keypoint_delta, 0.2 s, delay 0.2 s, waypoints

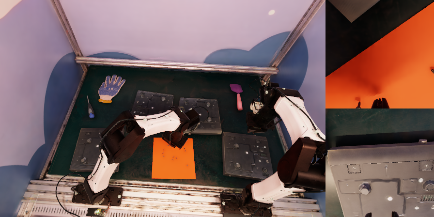R 404 709 354, -1 100 -1, 98 0 -18, 19. L 65 823 329, -2 100 -3, 80 0 -60, 4. Camera 851, 1 84 55, 100 -2 0

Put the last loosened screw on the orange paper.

R500500500495499500504499499 L501507498517500492491501510
